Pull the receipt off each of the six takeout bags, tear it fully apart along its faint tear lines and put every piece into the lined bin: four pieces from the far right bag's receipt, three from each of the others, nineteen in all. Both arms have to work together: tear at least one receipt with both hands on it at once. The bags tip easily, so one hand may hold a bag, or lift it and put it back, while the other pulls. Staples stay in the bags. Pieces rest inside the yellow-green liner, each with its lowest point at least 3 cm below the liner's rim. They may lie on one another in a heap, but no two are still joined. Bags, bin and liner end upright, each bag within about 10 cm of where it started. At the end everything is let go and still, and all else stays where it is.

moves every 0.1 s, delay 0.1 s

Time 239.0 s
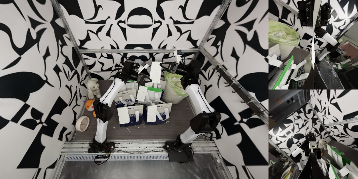C550 R546592383405490529519558579000 L536618369595511472483442420000

R502504502 L501502501
R506504499
R518506501499500500500
R529509503498501500500
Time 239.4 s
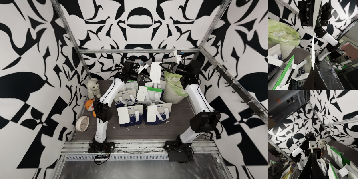C550 R547593383405490529518558580000 L536618369595511472484442420000

R539508521494509502500
R547505540490518504500 L498500501
R548506556485527504500 L497498499
R549507566480534504500 L498496498
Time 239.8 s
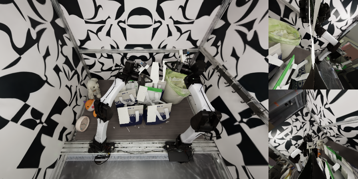C550 R558592391409490540526562574000 L537619370596512473485441421000

R554517564477539500500 L498496497
R560529561475541496500 L499496497
R565545549471541492500 L499496497
R568557540469540488500 L499496497
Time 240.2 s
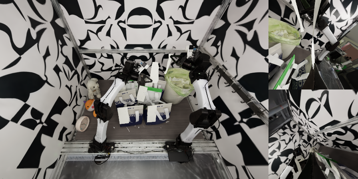C550 R572591407429499571548573549000 L537619370596512473485441421000

R569566524466538484500 L499496497
R569570511466535481500 L499496497
R563575501466529480500 L499496498
R559579497467525481500 L499497498
